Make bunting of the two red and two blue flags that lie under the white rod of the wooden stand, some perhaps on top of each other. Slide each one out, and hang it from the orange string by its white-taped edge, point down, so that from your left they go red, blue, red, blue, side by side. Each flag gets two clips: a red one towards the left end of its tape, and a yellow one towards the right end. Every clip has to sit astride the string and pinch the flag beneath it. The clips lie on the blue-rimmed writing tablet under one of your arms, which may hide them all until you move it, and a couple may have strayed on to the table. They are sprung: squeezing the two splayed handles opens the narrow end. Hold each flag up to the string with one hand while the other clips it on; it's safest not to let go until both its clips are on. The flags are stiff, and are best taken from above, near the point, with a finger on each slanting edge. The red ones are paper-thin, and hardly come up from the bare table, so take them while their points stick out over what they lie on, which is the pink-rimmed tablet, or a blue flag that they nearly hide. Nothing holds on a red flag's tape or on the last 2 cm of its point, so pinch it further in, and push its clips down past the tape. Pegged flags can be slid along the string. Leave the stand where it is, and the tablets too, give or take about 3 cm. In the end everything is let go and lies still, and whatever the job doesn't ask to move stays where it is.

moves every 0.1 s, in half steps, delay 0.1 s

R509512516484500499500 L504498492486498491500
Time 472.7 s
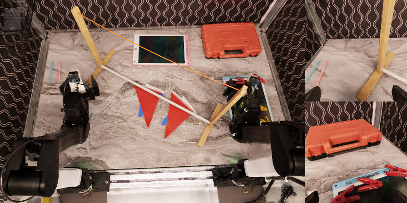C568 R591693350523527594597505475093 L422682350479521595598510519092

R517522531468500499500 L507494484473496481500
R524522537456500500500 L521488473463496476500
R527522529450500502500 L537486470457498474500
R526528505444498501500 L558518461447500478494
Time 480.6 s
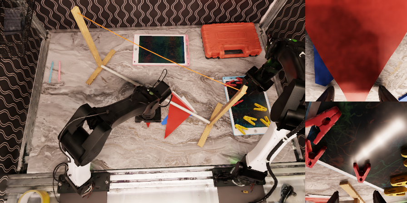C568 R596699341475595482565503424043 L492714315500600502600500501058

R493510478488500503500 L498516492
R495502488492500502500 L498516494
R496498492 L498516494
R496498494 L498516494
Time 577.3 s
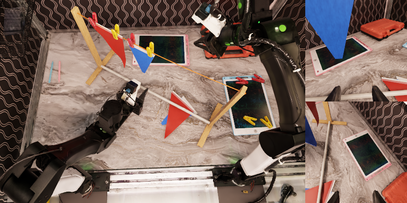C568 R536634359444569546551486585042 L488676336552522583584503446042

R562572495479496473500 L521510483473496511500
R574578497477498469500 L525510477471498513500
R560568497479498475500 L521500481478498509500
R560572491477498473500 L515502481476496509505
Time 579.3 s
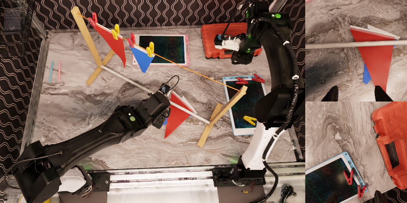C568 R582676367501599517535484592046 L504686316531583546585498447050

R566582457460496462500 L507528440461494522500
R568584457458496460500 L509532432457494526500
R554572458461496466500 L507526442465496520500
R548574460463496468500 L507534436461496524500
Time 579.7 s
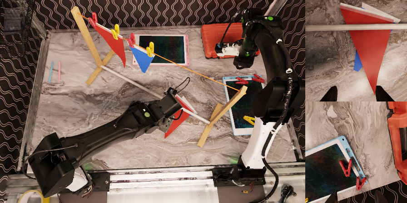C568 R591687367518598505531489595046 L508691308521593530586497449051

R544572460465496470500 L503538434459494526500
R534558461469498477500 L504528446467494523500
R524558463473498483500 L502532448469494521500
R516554463474498489500 L496528452471494521500
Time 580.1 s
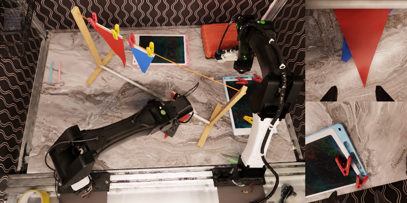C568 R596693366528596500529492595046 L510696303512598517587498451051

R514550463476498491500 L502528460473494519500
R512544464478498493500 L500522464479496515500
R508536464478498493500 L497518472485498513500
R506528462478500495500 L497512480490498510500
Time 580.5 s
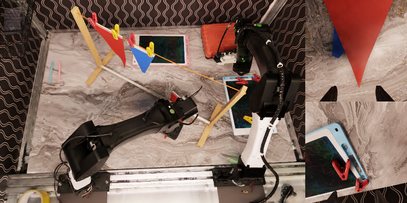C568 R597697366531595499528492596046 L512701300506600507588498453051

R506524462478500495500 L501512488492498508500
R506524460478500495500 L500514490492498508500
R506524460478500495500 L502512492492498508500
R504522462480500497500 L502512492492500508500
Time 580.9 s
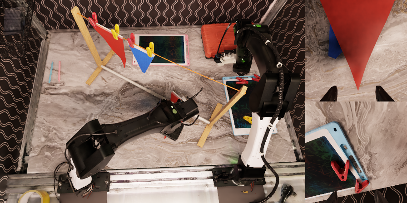C568 R597698366532595498528493596046 L512704299504600504588499453051

R503514468484500499500 L502510492494500506500
R501504480490500500500 L498506490494500506500
R501498488 L496500490496500506500
R500498496 L496498490496500504500
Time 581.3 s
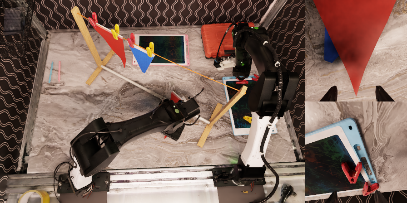C568 R598701362533594491528500596046 L513706299503600503588499453051

L496496490
L496496490496500504500
L496498490496500506500
L496496492496500506500
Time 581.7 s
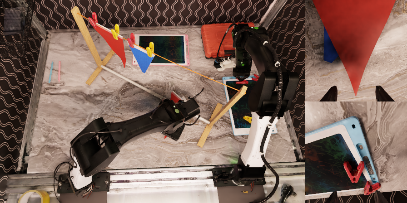C568 R598701361533594490528501596046 L513706299503600503588499453051

L494498494
L492502494
L494502494
L498502498
